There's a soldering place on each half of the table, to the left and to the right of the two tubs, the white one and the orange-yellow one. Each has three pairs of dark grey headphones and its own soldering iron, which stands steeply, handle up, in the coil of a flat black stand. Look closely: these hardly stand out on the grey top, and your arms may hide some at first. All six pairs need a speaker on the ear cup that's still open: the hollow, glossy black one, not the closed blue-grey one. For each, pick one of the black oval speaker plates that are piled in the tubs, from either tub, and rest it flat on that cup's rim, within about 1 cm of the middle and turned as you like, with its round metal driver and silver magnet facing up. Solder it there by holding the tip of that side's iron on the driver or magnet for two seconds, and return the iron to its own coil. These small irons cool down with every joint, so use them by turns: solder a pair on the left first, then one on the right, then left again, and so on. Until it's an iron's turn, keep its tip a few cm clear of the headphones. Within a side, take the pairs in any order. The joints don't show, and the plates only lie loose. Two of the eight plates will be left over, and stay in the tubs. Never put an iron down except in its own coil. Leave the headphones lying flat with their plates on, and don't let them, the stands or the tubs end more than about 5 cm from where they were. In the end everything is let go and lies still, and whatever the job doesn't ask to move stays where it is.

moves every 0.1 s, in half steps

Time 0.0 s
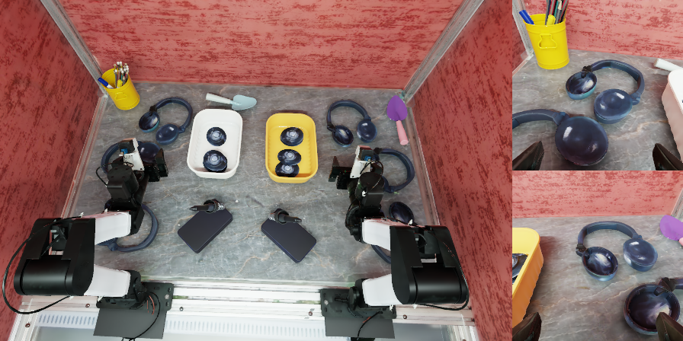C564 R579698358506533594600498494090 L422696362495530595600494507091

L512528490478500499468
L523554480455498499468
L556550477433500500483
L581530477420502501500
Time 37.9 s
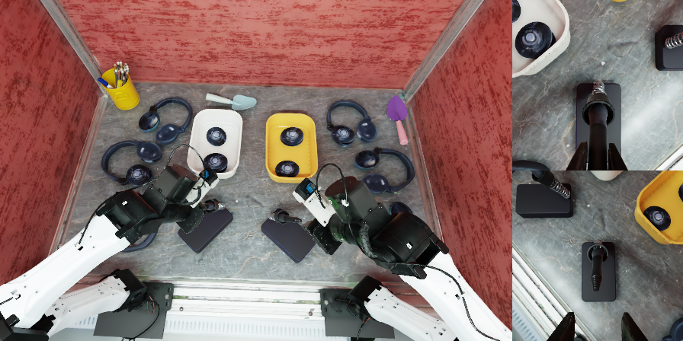C564 R535662299462585535568501573034 L471682314532588536573501432016

hold
hold
R494504509503500503500 L500500502500498500519
R484508519509500506500 L500500500500500500519
R473526529514500511500 L500500500500500500516
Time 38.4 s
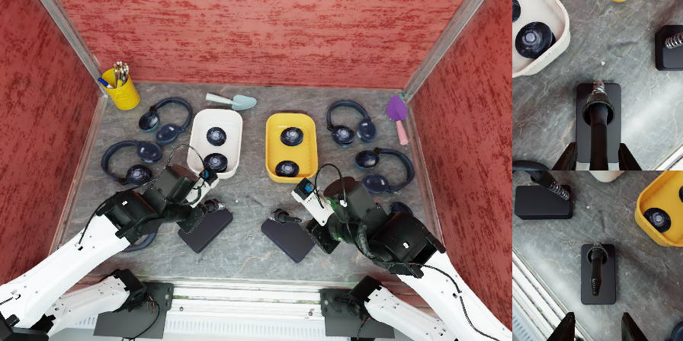C564 R535664300461585536568500573034 L471682314532588536573501432033

R463540537519502516500 L498502500
R457556538519500516500 L493496492498500502500
R455562539519500518500 L488492487
R459556536515500514500 L479470475
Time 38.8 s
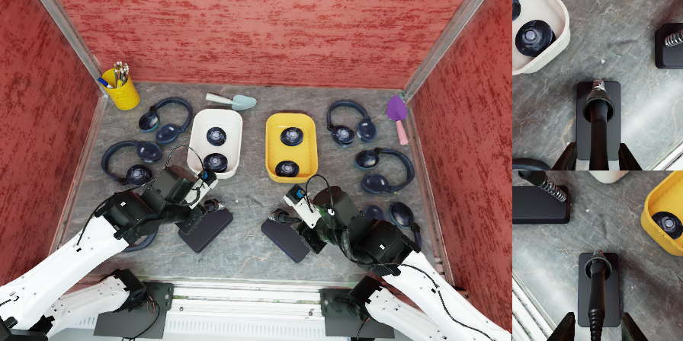C564 R531678303458582539568500573034 L470681313531588535573501432033

R467548532512500511500 L470446467
R473524523510500508500 L472412469503496495500
R480516518507502506500 L475394474508492491500
R487506512503500503500 L500416500506486491500
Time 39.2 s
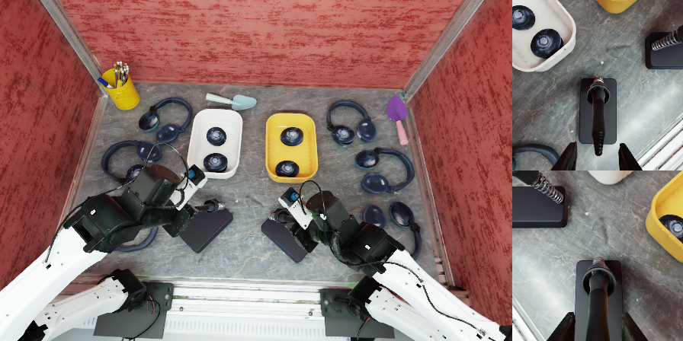C564 R528684305455579541568500573034 L467667309535585540574500433033

R492504509 L524446524502480490500
R495502505 L548502563495474495525
R497502503 L561534595490468498525
L554556628490462500513
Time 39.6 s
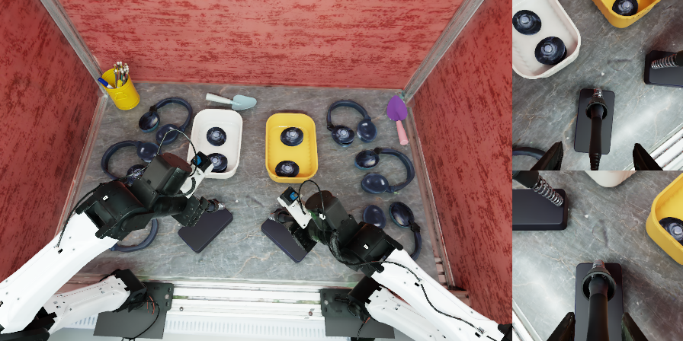C564 R527684306455579542568500573034 L473669317531587538581497441058

L542556648492460498500
R498500502500500498466 L514546661495456495500
R500500502498500498466 L503540668495458495500
R500500500498500498484 L499546667493458496500
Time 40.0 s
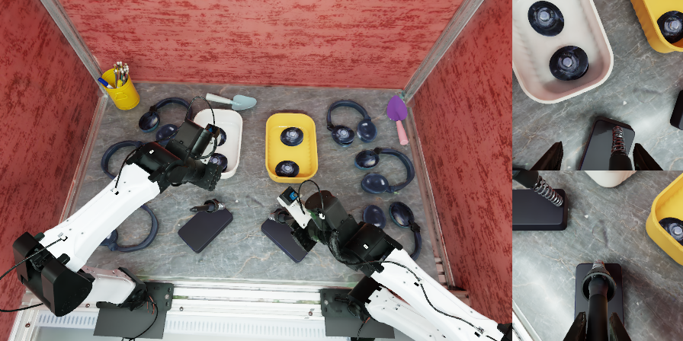C564 R527684306455579542568500573016 L474680340520591537592496461058

R500500500498500498484 L498554661490462500500
R503496497498500498484 L499560637490468500500
R508494493 L497562616487472501500
R518482483 L497554579489480502500
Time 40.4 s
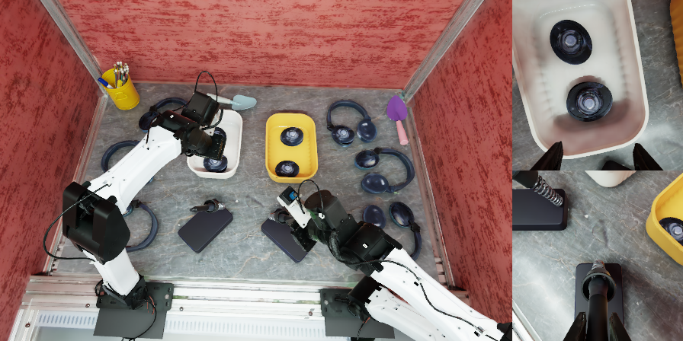C564 R527684306455579542568500573016 L474690362513593534597495476058

R529474471 L501548553489486502500
R542452458500502498490 L499532524491492502500
R553436446500502500490 L499518512495494503500
R555424442502502502490 L496510507496496501500
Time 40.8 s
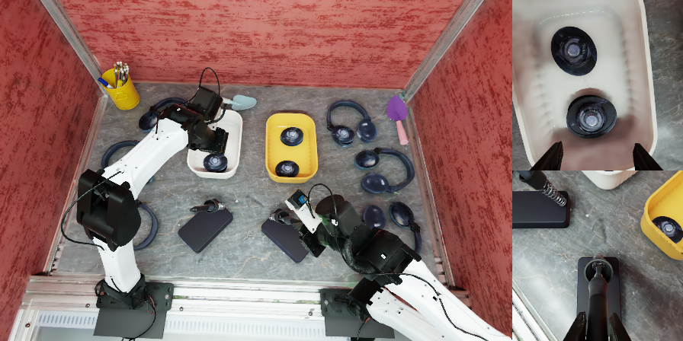C564 R532677301454577544568499573016 L474694366512594532598495479058

R558422441503502503490 L497510505
R555418444503500503490 L497510505
R552414448505498503490 L497510505
R546414477505502503490 L497512505
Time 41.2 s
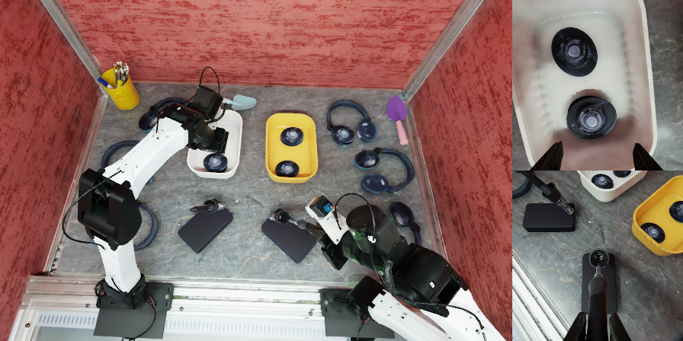C564 R539661295451573548569498572016 L474694367511594532598495480058

R540422505506506501490 L496510501
R537444555503514495490 L496506499
R529460592500518492490
R531486630497522487490
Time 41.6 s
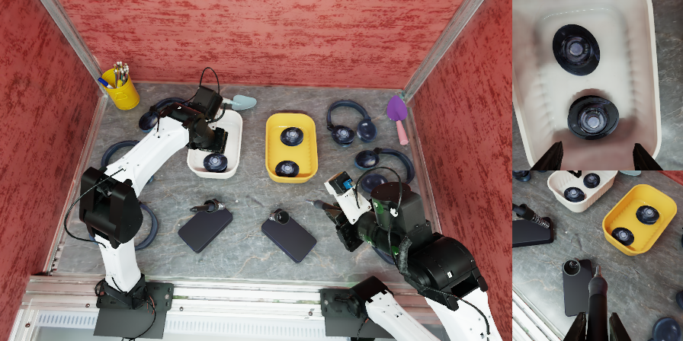C564 R547653306461574555579496561016 L474695367511595530598495481058

R532500646499520487490
R537506653501516488490
R540504654504512491490
R547500651504508491490
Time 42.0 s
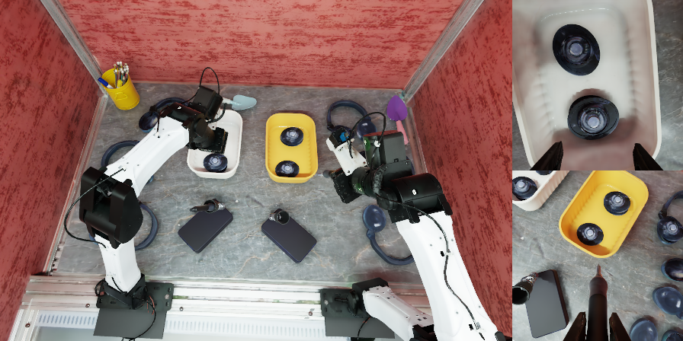C564 R554660330477583551586494550016 L474695367511595530598495481058

R551500650504506493490
R558506648500504492490
R563512643496502491490
R569514636493500492490
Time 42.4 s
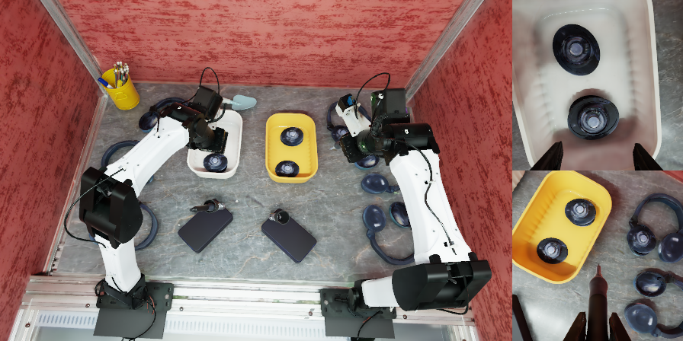C564 R565665355485586548589491544016 L474695367511595530598495481058

R573516628491498492490
R572522612487498493490
R569528599484496497490
R553534575484496499490
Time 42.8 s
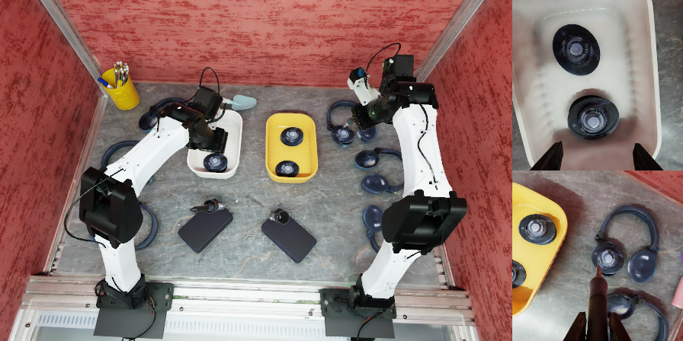C564 R578670378490589545590489542016 L474695367511595530598495481058

R540540554484496501490
R520538523485496501490
R505532507489496504490
R499516494491496504490
